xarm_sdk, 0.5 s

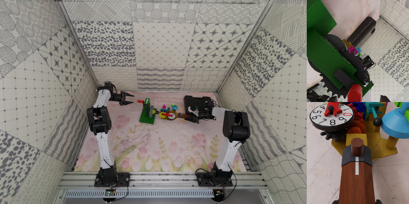R 407 -197 74, 19 86 -47, 98 -21 1, 32. L 497 223 176, 20 -90 -38, 66 -16 73, 46. Camera -116 76 888, 64 -1 -77, 0 -100 2
right.set_servo_cartesian([406.9, -197.0, 73.8, 179.2, -62.1, 78.8])
right.set_gripper_position(303)
left.set_servo_cartesian([497.1, 222.7, 175.7, 117.6, 34.3, 28.8])
left.set_gripper_position(435)

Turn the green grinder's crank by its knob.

right.set_servo_cartesian([408.0, -194.4, 70.7, 179.8, -62.4, 78.6])
right.set_gripper_position(0)
left.set_servo_cartesian([494.6, 219.3, 177.2, 115.6, 36.5, 27.2])
left.set_gripper_position(438)
